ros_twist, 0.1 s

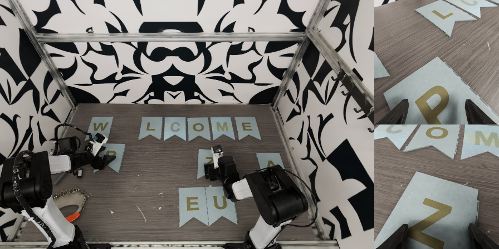R 358 -195 16, 77 21 -60, 26 -97 0, 77. L 404 299 30, 60 -52 -61, -66 -75 0, 76. Camera -115 -61 882, 63 -1 -78, 0 -100 1

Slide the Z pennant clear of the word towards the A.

right_twist: {linear: {x: -0.021, y: -0.154, z: 0.000}, angular: {x: 0.08, y: 0.03, z: -0.07}}
right_gripper: {position: 0.077}
left_twist: {linear: {x: 0.000, y: 0.000, z: 0.000}, angular: {x: 0.00, y: 0.00, z: 0.00}}
left_gripper: {position: 0.076}
